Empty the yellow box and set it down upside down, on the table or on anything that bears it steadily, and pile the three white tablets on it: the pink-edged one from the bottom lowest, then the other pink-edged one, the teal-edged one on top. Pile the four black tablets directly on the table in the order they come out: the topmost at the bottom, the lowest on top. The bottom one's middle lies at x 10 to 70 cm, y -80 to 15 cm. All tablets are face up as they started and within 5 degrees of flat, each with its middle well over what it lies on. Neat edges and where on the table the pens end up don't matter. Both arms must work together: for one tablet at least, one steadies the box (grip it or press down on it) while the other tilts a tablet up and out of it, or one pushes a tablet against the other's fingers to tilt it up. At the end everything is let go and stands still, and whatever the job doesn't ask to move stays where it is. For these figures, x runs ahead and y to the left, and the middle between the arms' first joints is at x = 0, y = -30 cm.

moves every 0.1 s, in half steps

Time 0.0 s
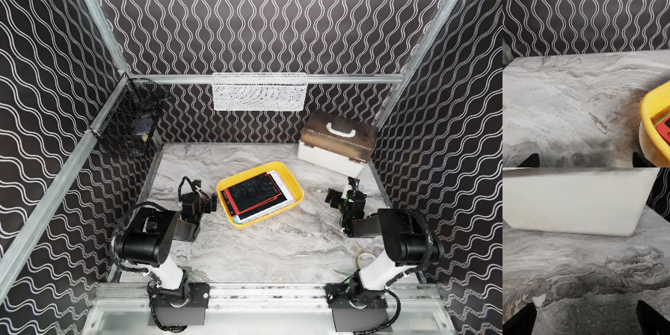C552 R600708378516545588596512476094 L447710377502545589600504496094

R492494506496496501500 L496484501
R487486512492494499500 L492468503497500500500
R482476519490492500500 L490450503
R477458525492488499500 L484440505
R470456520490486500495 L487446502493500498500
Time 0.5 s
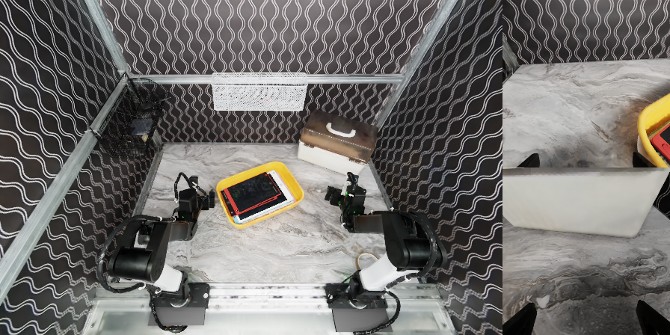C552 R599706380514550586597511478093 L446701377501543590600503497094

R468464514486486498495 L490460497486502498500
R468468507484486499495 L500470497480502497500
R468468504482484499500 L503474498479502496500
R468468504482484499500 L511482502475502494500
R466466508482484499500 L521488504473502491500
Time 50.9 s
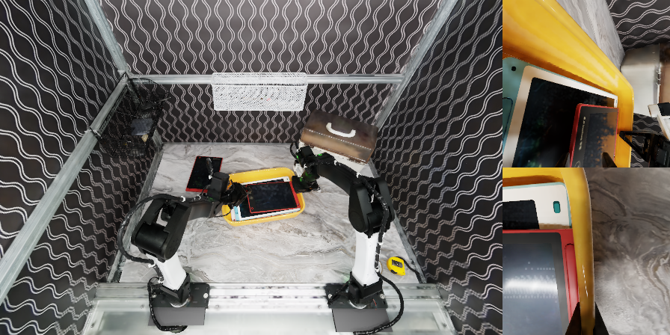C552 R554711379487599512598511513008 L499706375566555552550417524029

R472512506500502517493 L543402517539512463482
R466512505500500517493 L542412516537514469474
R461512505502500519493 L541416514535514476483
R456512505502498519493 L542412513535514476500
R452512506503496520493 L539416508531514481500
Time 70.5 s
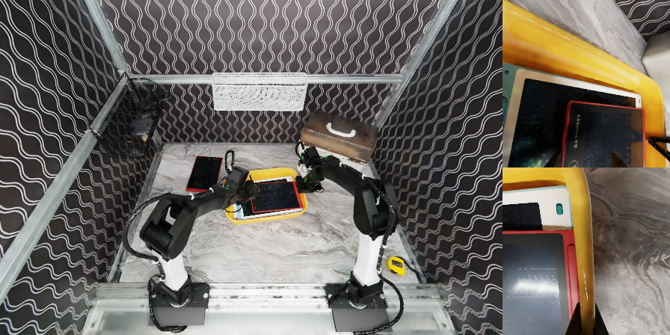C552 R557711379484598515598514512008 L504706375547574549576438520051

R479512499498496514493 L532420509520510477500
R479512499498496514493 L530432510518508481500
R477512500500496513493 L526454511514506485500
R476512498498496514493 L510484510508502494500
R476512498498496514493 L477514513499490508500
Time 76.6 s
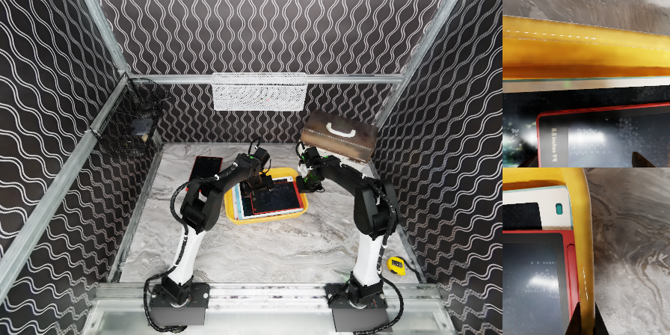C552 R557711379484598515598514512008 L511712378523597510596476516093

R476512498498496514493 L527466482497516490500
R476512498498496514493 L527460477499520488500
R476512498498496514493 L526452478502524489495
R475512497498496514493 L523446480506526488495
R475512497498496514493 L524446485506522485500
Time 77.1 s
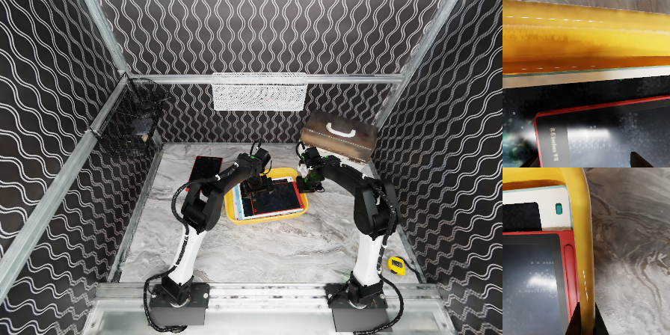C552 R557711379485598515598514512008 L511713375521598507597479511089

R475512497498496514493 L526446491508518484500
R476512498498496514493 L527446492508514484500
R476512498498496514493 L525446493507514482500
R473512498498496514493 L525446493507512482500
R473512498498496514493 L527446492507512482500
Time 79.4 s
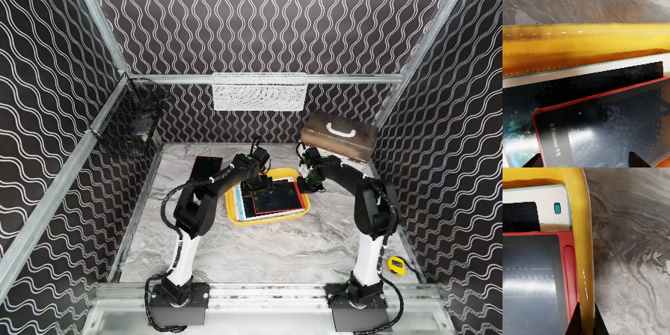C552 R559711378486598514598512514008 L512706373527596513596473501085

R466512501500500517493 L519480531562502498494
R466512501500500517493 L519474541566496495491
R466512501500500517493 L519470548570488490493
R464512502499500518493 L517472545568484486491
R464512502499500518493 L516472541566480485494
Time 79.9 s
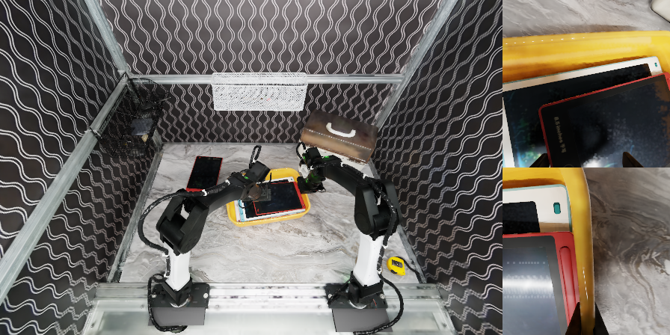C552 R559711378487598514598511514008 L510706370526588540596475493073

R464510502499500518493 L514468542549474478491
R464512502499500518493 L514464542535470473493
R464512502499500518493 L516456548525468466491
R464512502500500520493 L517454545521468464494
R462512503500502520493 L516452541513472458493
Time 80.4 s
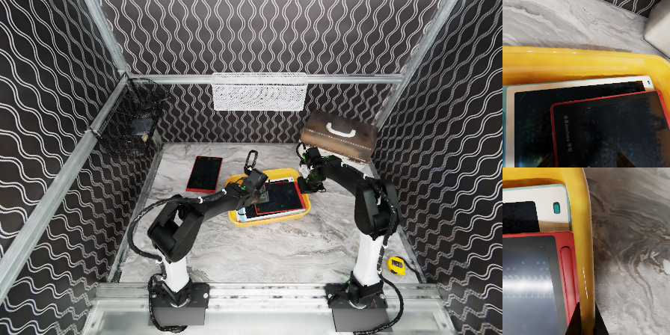C552 R559711378487598514598511514008 L510704371528580553594466501061

R461512502500502520493 L517452540507476450495
R460512503500502520493 L509456538504478449495
R460512503500502520493 L503462533499482453500
R460512503500502520493 L503472533503484465500
R460512503500502520493 L506478531505488476500
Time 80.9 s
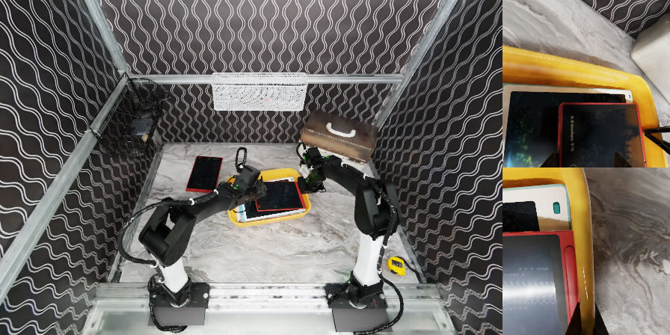C552 R559711378487598514598511514008 L510699373539574554585448510057

R460512503500502520493 L503484530508490484500
R460512503500502520493 L503488530509490488500
R460512503500502520493 L505488529509492488500
R460512503500502520493 L503488530509492488500
R460512503500502520493 L503488530510492490500
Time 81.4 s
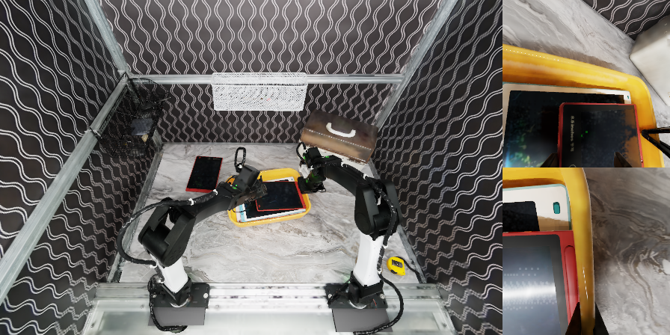C552 R559711378487598514598511514008 L510699373540574554584446511057

R460512503500502520493 L503488530510492490500
R460512503500502520493 L503488530510490490500
R460512503500502520493 L505486529508492491500
R460512503500502520493 L502486529510492493500
R460512503500502520493 L496490528509490496500
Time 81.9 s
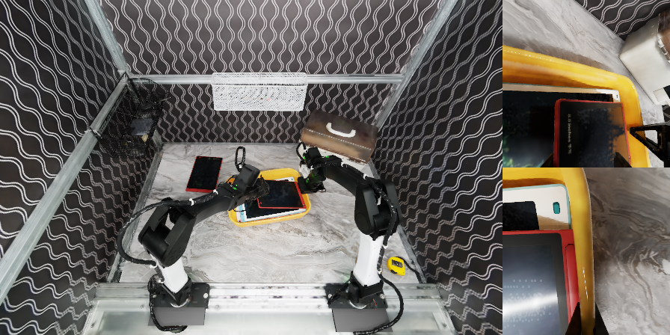C552 R560711378487598514598511514008 L514696374548569554579440507056

R460512503500502520493 L481502527505486504500
R460512503500502520493 L467514525503484510500
R460512503500502520493 L463520521501484514500
R460512503500502520493 L466522515499486516500
R460512503500502520493 L468520514500488513500
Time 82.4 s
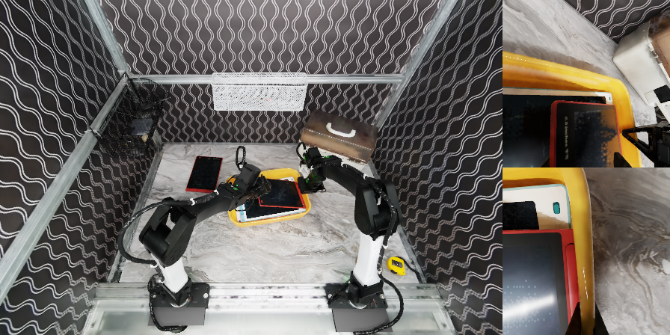C552 R560711378487598514598511514008 L515695375548567556578438507056

R460512503500502520493 L471516512498490511500
R460512503500502520493 L476510508499492508500
R460512503500502520493 L485506504500496507500
R460512503500502520493 L494504499
R460512503500502520493
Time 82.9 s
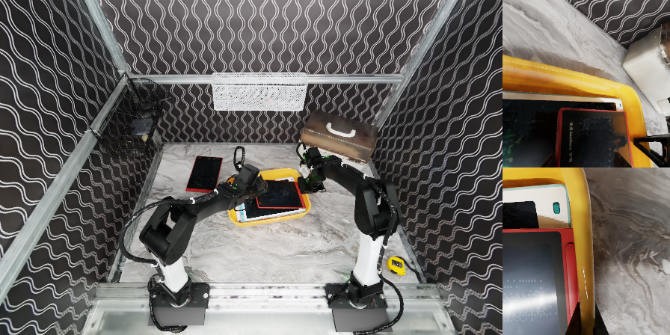C552 R560711378487598514598511514008 L511697376543569558580441511056

R460512503500502520493
R460512503500502520493 L503500498
R460512503500502520493 L503498498
R460512503500502520493 L503500498
R460512503500502520493 L503498498
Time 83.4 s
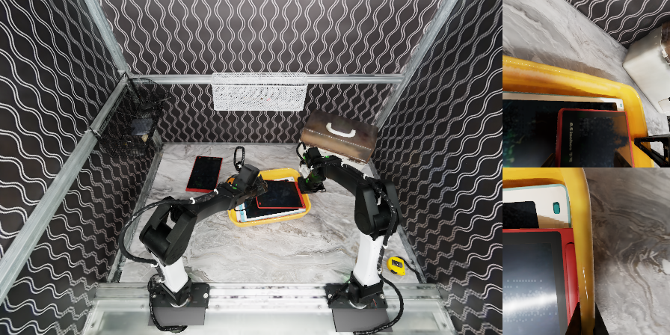C552 R560711378487598514598511514008 L511697376542569558581442511056

R460512503500502520493 L503500498
R460512503500502520493
R460512503500502520493
R474508502500502520493 L509486498497506480494
R487506500500502520493 L516474498495510461494
R487506500500502520493 L513468498497512450491
R482508499500500520493 L512462493498514444494
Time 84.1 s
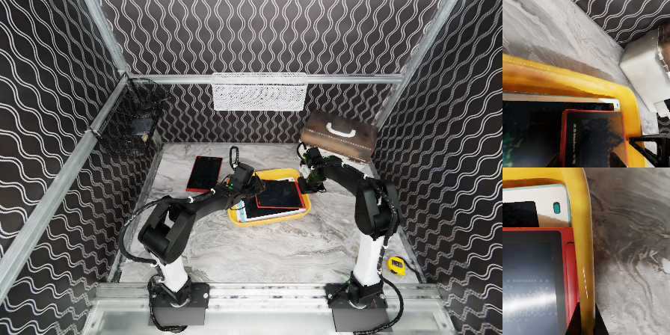C552 R560711378487598514598511514008 L510698377551566555574434511047

R480508500500500520493 L514454492502514443492
R480508500500500520493 L516444495505514444495
R480506500500500520493 L514440499508510444492
R480506500500500520493 L512436503511508444495
R480506500500500520493 L522446486512502446493
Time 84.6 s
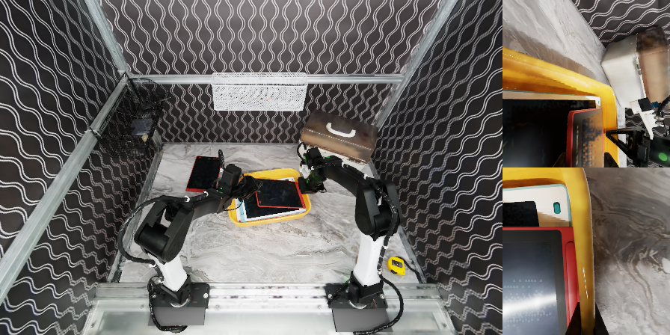C552 R560711378487598514598511514008 L510695378568550553554417510036

R480508500500500520493 L530458470511498449495
R480508500500500520493 L531480469508498464481
R480506500500500520493 L529488478506502475483
R478508501499500518493 L521490491505502484475
R478508501499500518493 L510508493502502489483
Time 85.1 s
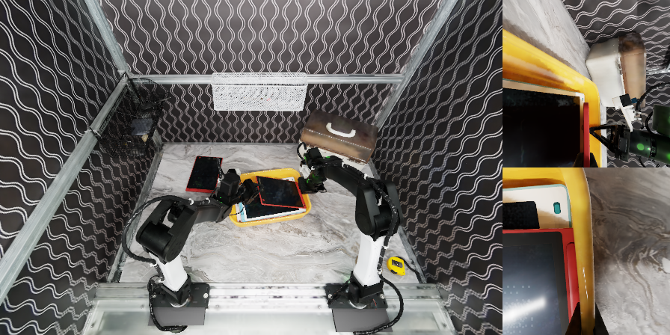C552 R560711378486598514598512514008 L514694375574537556541409507004

R478506501500500517493 L504516489498502494500
R478506501502500519493 L504514489496502495500
R478508501499500518493 L504512489
R478508501499500518493 L504512489
R478508501500500517493 L504512489
R478506501500500517493 L504512489
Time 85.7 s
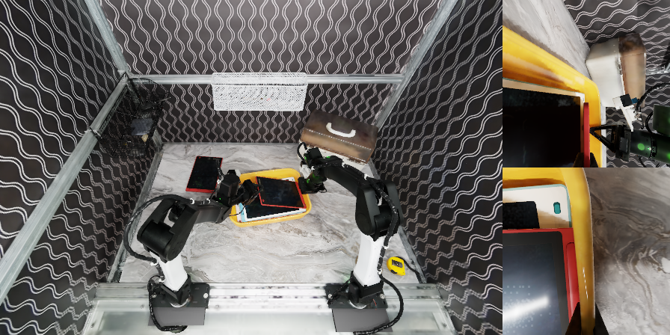C552 R560711378486598514598512514008 L513695375574536556540409506005

R478508501499500518493 L506510491
R478508501499500518493 L506510491
R477508503500500517493 L504508492
R477506503502500519493 L504506492
R477508503500500517493 L504506492
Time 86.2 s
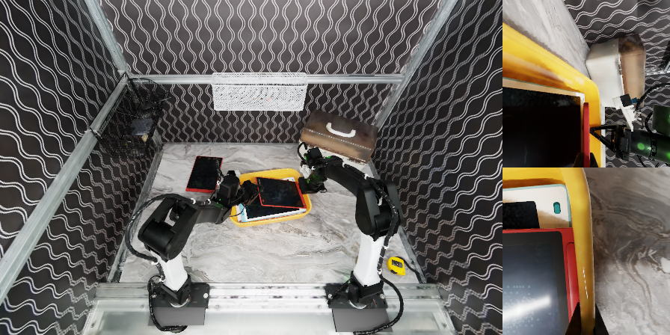C552 R560711378486598514598512514008 L513695374575536556539408507005

R477508503500500517493 L504506492
R477508503500500517493 L504506492
R477506503502500519493 L504506492
R477506503502500519493 L504506492
R477508503500500517493 L504506492
R477508503500500517493 L502506493
R477508503500500517493 L502506493
R477508503500500517493 L502504493
R477508503500500517493 L502506493
R477506503500500517493 L504504495
R477508503500500517493 L504504495
R475506504502500519493 L504504495
R477508503500500517493 L502504496
R477508503500500517493 L502504496
R477508503500500517493 L502504496
R475508504500500517493 L502504496
R475506504502500519493 L476498491499502496496
R475506504502500519493 L449494486498502491496
R475508504500500517493 L418464482502502476496
R475508504500500517493 L393432488508498464496
R475506504502500519493 L378406505516488458496
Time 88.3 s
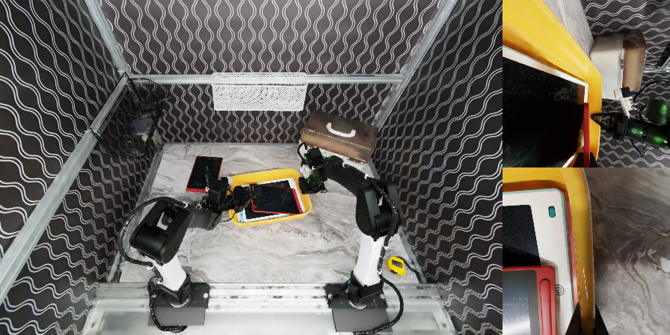C552 R560711377486598514598512514008 L504698367580533550529406516005

R475506504502500519493 L382376519528482454496
R475508504502500519493 L390372541539468463496
R475508504500500517493 L392376559548454474496
R475506504500500517493 L389396569546442485496
R475506504502500519493 L382414577544434492496
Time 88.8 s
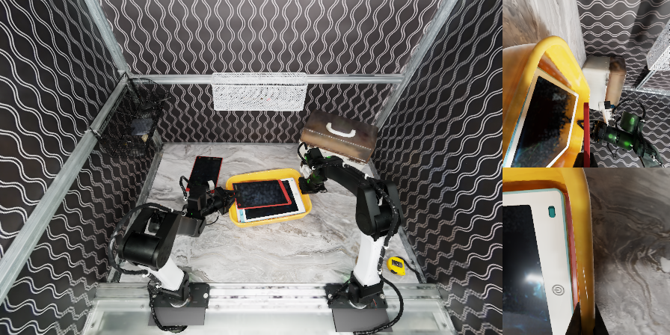C552 R560711377486598514598512514008 L488693368576522561511403521005

R475506504502500519493 L374422583542426496496
R475508504500500517493 L370424586543422500496
R475508504500500517493 L367430586540420503496
R475506504502500519493 L363436584538418504496
R475508504502500519493 L359444582535416506496
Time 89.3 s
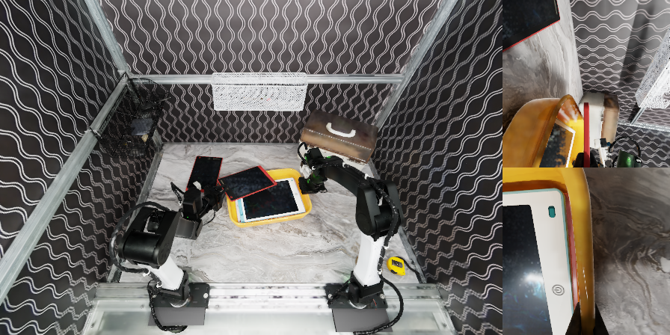C552 R560711377486598514598512514008 L474694377553521582507402520005

R475508504500500517493 L355446577533416507496
R475506504500500517493 L351444575533416507496
R475506504502500519493 L348442575533416507496
R475506504502500519493 L346446574532414509496
R475508504500500517493 L343448571531412511496
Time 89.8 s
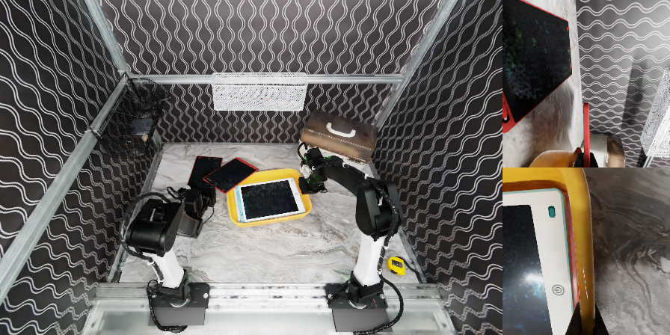C552 R560711377486598514598512514008 L460699385522523595504403522005

R475506504500500517493 L342450567530412513496
R475506504502500519493 L342452562530414513496
R475506504502500519493 L353480554521422514496
R475508504500500517493 L368508545513432518496
R475508504500500517493 L393512531512446516496
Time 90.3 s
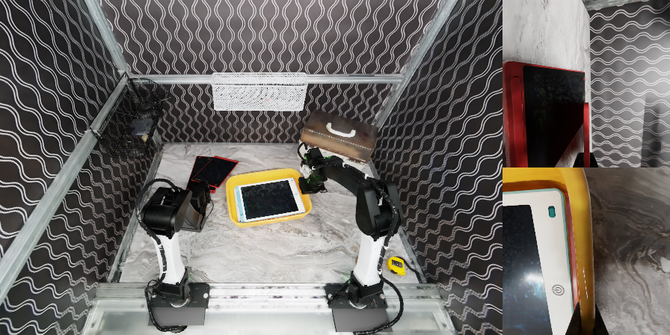C552 R560711377486598514598512514008 L446708394492526596503403526005

R475506504502500519493 L411502525514458515496
R475506504500500517493 L418506512510464513496
R475506504500500517493 L424510505508468511496
R475506504500500517493 L424506502498468514516
R475506504500500517493 L426502501488470517516
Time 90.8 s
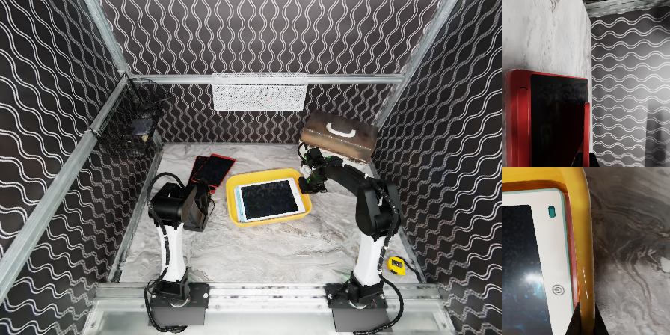C552 R560711377486598514598512514008 L444714396487526596503404526013

R475506504500500517493 L426498498479470519526
R475506504500500517493 L430476503480474520514
R475506504502500519493 L430470503477474523514
R475508504500500517493 L429482496474476525507
R475506504500500517493 L428488487469476526500
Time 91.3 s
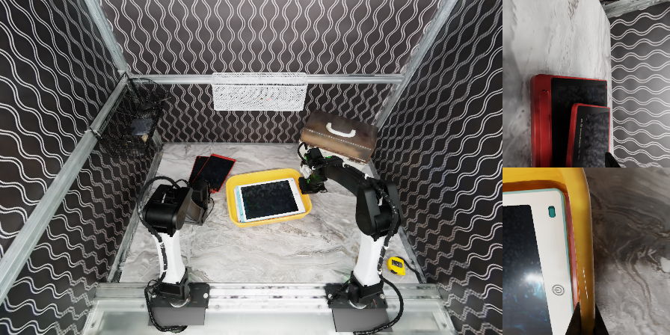C552 R560711377486598514598512514008 L444716395485542589506410544039

R475506504500500517493 L426496476466478528500
R475506504500500517493 L423496455466478528506
R475508504500500517493 L420496438468480527506
R475506504502500519493 L418492424472480526508
R475506504500500517493 L416488416477480525506
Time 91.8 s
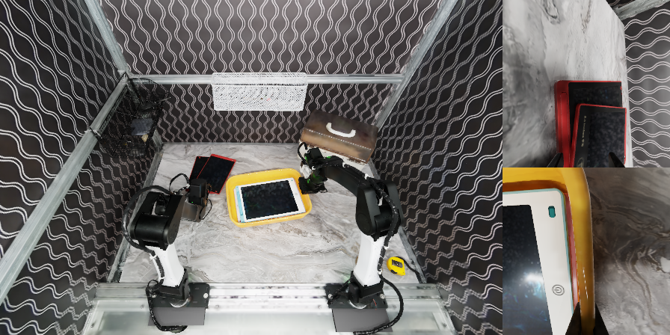C552 R560711377486598514598512514008 L442717386483557580510420559047

R475508504500500517493 L445446424477494530513
R475508504500500517493 L476396445481508532510
R475508504500500517493 L517382467478530537519
R475506504500500517493 L548388484475546539515
R475506504500500517493 L563418490467556543520
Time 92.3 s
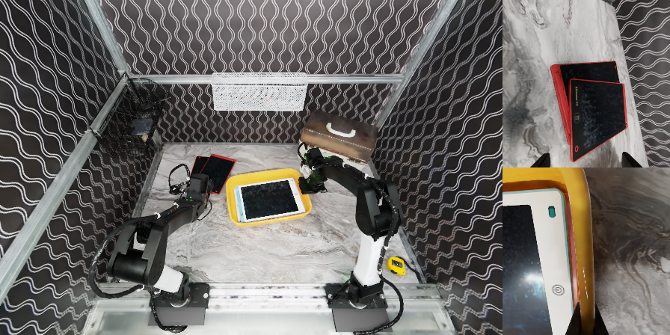C552 R560711377486598514598512514008 L451702377493568573531432566075

R475506504500500517493 L562440483461560545513
R475506504500500517493 L560452480463562543513
R475506504500500517493 L561458484465564544507
R475508504500500517493 L562474483465564544506
R475508504500500517493 L564484484465566544500
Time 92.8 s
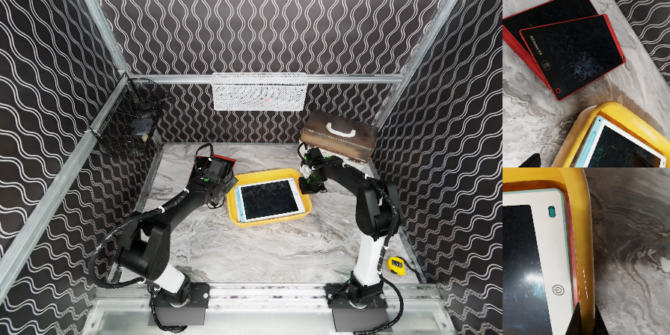C552 R560711377486598514598512514008 L475695372511585552570457556092

R475506504500500517493 L562486486469566541500
R475508504500500517493 L560486490470568540500
R475506504502500519493 L561486491472568539500
R475506504500500517493 L561488494473570538500
R475506504500500517493 L524488502485548529500
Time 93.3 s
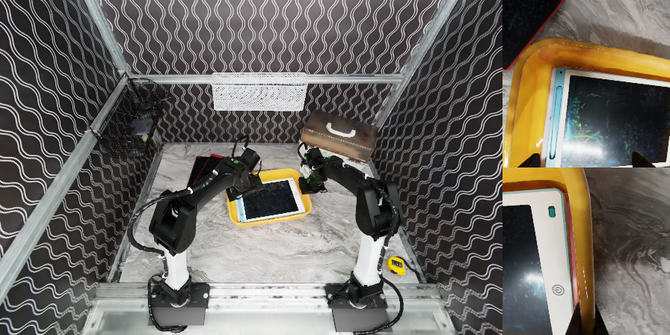C552 R560711377486598514598512514008 L499696367515596523595479525092

R475506504500500517493 L484486509497528522500
R475506504500500517493 L454484515504510519500
R475506504500500517493 L450478533511502514500
R475506504502500519493 L457476543516500511500
R475506504500500517493 L461474547519498508500
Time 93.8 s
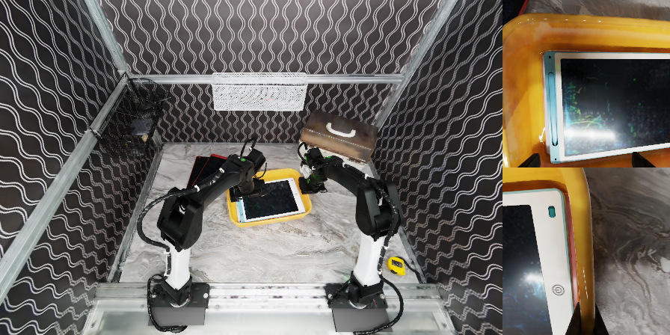C552 R560711377486598514598512514008 L499697364512598514598486516092

R475506504500500517493 L467478545519496508500
R475506504500500517493 L475482534516498508500
R475506504500500517493 L487484522514500505500
R475506504500500517493 L494488515510500503500
R475506504502500519493 L496490508506498501500
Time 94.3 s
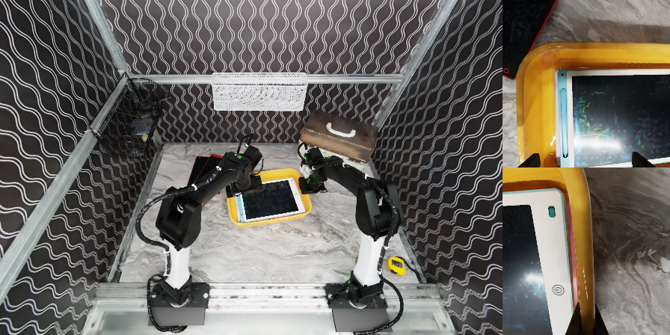C552 R560711377486598514598512514008 L495695368508598520598489516092

R475506504500500517493 L498490504
R475508504500500517493 L501492502
R475506504500500517493 L501492502
R475506504502500519493 L502494499
R475506504500500517493 L502494499
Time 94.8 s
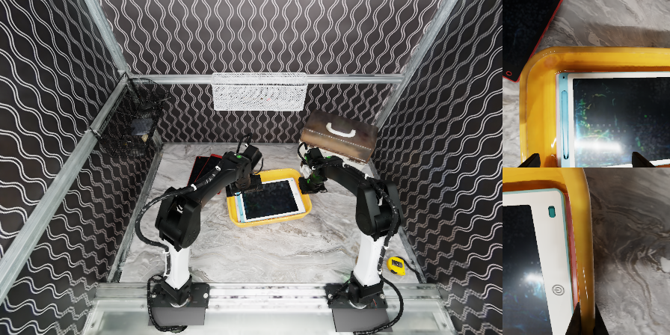C552 R560711377486598514598512514008 L495694368508597521598489516092

R475508504500500517493
R475508504500500517493
R475506504500500517493
R475506504500500517493
R475506504502500519493
R480508503500500517493 L500532497496500501500
R484506502500500517493 L499562496492500503500
R487506500500500517493 L498584491489500506500
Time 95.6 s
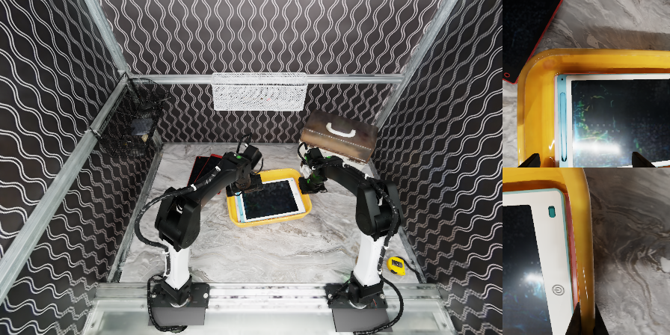C552 R560711377486598514598512514008 L495696369508597522598488516092

R487508500500500517493 L496608488488500507500
R487508500500500517493 L497616492489500506500
R486508501500500517493 L498602494491500504500
R486508501500500517493 L502588496496500501500
R486508501500500517493 L503578498498500497500
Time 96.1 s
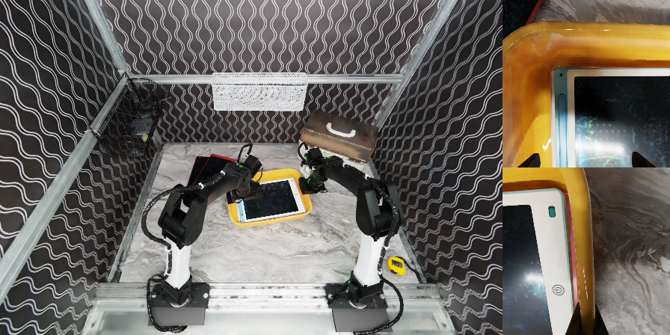C552 R560711377486598514598512514008 L495709368507598521598489517092

R486508501500500517493 L502566496
R486508501500500517493 L504558495495502494500
R486508501500500517493 L509554496494502489500
R486508501500500517493 L510554493493502488500
R486506501500500517493 L510548490494502489500
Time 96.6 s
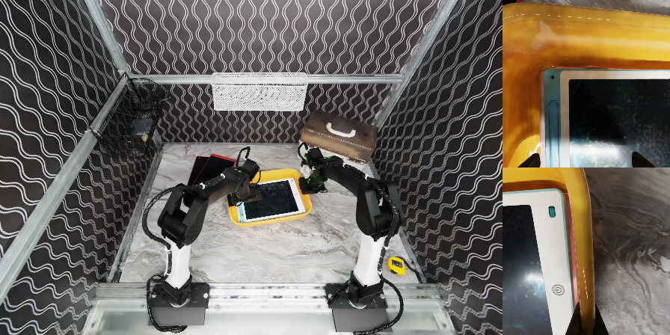C552 R560711377486598514598512514008 L496713369513597522597483517092

R486508501500500517493 L511538492494502492500
R486506501500500517493 L512534489494502492500
R486506501500500517493 L513528490494502495500
R486508501500500517493 L514528489494502495500
R486508501500500517493 L517528490494502495500
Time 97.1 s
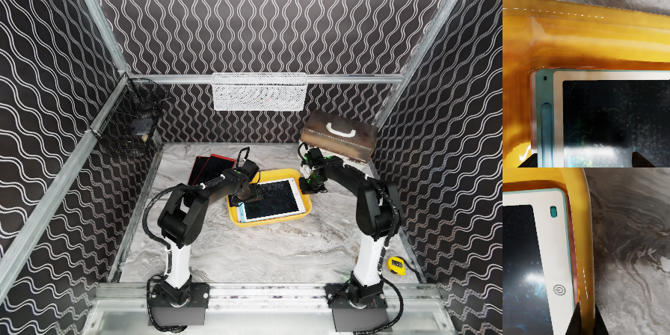C552 R560711377486598514598512514008 L498714370517596523596479516092

R486508501500500517493 L520526490494502495500
R487508502500500517493 L524524492494502495500
R486508501500500517493 L521522491494502495500
R487508502500500517493 L520522493494502495500
R486508501500500517493 L518524494495504496500
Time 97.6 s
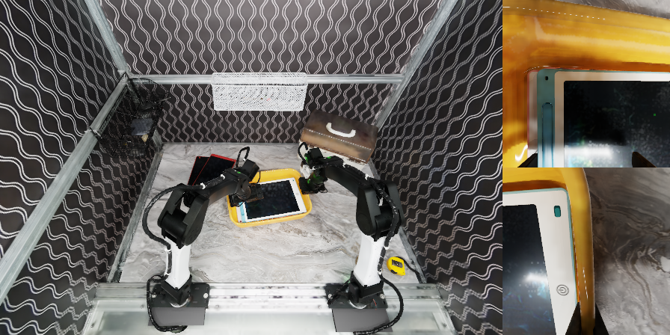C552 R561711377486598514598512514008 L498714370518596523596478518093

R486508501500500517493 L518524494495504496500
R486508501500500517493 L518524494495504496500
R487506502500500517493 L518524494495504496500
R487508502500500517493 L517524492495504496500
R487506502500500517493 L517522492495504496500
R486506501500500517493 L514522492495502496500
R487508502500500517493 L514522492495502496500
R487508502500500517493 L514522492495502496500
R486508501500500517493 L514522492495502496500
R486508501500500517493 L514522492495504496500
R486508501500500517493 L514520492495504496500
R484508502500500517493 L513520490495502496500
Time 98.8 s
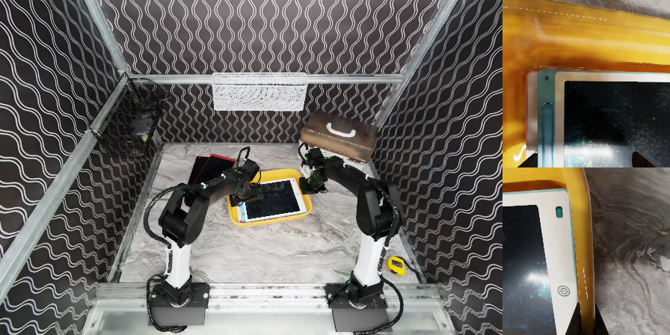C552 R561711377486598514598512514008 L499714370518596523596478518093

R484508502500500517493 L513520490495504496500
R484508502500500517493 L513520490495504496500
R484508502500500517493 L513520490495502496500
R487508502500500517493 L506508491494504502500
R488508501500500517493 L500496490493504508500
R488508501500500517493 L490494487492504516500
R488506501500500517493 L479490486493504523500
R487508502500500517493 L471494485494504525500
